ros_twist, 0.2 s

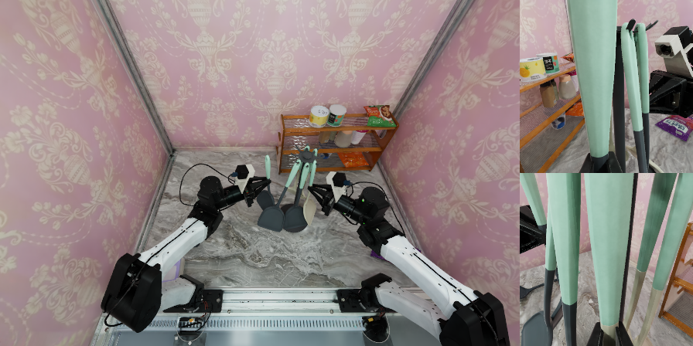R 289 -105 283, 62 78 -6, 78 -62 1, 11. L 297 48 312, 40 -91 7, -91 -40 -5, 11. Camera -125 67 877, 63 0 -78, 0 -100 -1

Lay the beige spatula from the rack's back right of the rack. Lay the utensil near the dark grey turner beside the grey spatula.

right_twist: {linear: {x: -0.019, y: 0.021, z: 0.003}, angular: {x: -0.02, y: -0.01, z: -0.59}}
right_gripper: {position: 0.000}
left_twist: {linear: {x: -0.003, y: -0.003, z: 0.004}, angular: {x: 0.00, y: -0.02, z: -0.02}}
left_gripper: {position: 0.000}
